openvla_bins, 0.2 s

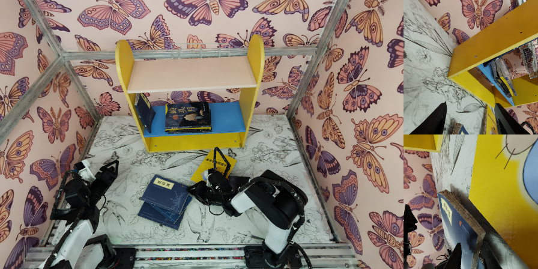R -49 246 893, -79 4 61, 48 66 58, 24. L -356 129 828, 23 -63 74, 55 -54 -64, 59. Camera 882, -1 -64 -77

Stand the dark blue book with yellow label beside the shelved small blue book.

128 127 128 127 126 130 64 128 128 128 128 128 128 163
